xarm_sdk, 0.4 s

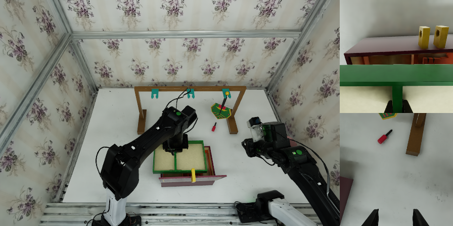R 239 -278 180, 63 7 -78, 10 -99 0, 38. L 253 36 144, -1 -2 -100, -10 -99 2, 8. Camera -109 95 891, 61 -6 -79, -10 -99 0
right.set_servo_cartesian([239.2, -277.8, 179.6, -179.8, -39.0, 5.7])
right.set_gripper_position(339)
left.set_servo_cartesian([253.0, 36.0, 144.2, 178.7, 0.3, -5.6])
left.set_gripper_position(71)

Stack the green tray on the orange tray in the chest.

right.set_servo_cartesian([239.5, -277.7, 179.9, -179.7, -39.0, 5.7])
right.set_gripper_position(338)
left.set_servo_cartesian([248.5, 18.4, 137.4, 180.4, 0.3, -3.4])
left.set_gripper_position(0)
